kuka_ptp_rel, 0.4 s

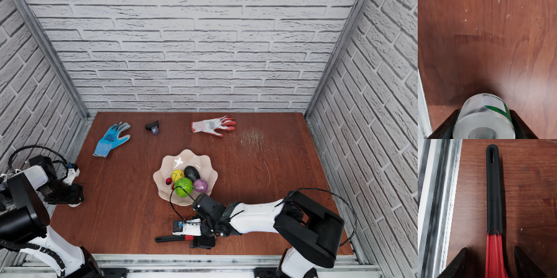R joints 57 92 37 -7 -21 -32, 130 -1 16, -6 55 -83, 100 7 -3, 48. L joints 34 98 56 -41 5 33, 268 462 28, 14 0 -99, 0 -100 0, 53. Camera -118 -48 870, 63 -1 -77, -1 -100 1

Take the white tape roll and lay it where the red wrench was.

R: PTP_REL {A1 -0.02, A2 0.20, A3 0.21, A4 -0.23, A5 -0.29, A6 -0.27}
R: GRIP(47.6)
L: PTP_REL {A1 -0.02, A2 0.00, A3 -0.04, A4 0.12, A5 0.01, A6 0.04}
L: GRIP(36.0)
